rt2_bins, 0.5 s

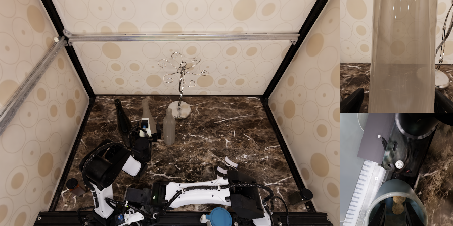R 13 162 74, -12 33 -94, 94 34 0, 28. L 413 168 154, 100 0 -2, 0 -100 -2, 94. Camera -127 54 899, 63 0 -77, 1 -100 0

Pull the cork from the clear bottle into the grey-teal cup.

0 132 125 169 131 130 127 180 89 128 146 128 128 128 0
